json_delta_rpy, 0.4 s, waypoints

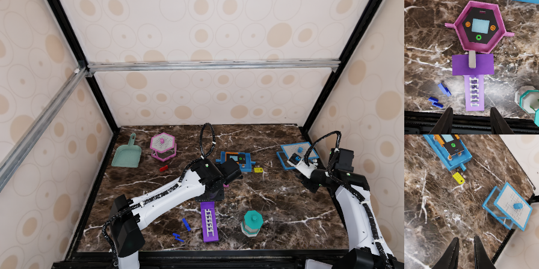R 329 -336 197, 60 23 -77, 69 -62 36, 19. L 243 28 180, 28 4 -96, 8 -100 -2, 42. Camera -109 38 907, 67 2 -74, 2 -100 -1

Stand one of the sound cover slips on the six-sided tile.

{"left": {"position": {"x": -102.2, "y": -14.4, "z": -120.3}, "rotation": {"roll": 1.8, "pitch": -30.2, "yaw": 1.1}, "grip": 0.44}}
